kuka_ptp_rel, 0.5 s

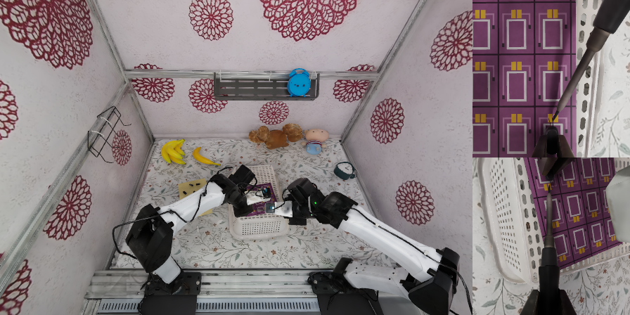R joints 43 68 59 -53 1 -47, 211 -105 174, 38 32 -87, 92 -4 39, 15. L joints -43 93 72 -48 14 33, 237 23 132, 9 -42 -90, -98 -17 -2, 9. Camera -126 81 886, 64 -1 -77, -1 -100 1

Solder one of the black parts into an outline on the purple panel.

R: PTP_REL {A1 0.07, A2 0.00, A3 -0.22, A4 0.11, A5 0.00, A6 0.20}
R: GRIP(0.0)
L: PTP_REL {A1 0.08, A2 0.01, A3 -0.08, A4 0.04, A5 0.06, A6 0.08}
L: GRIP(4.7)
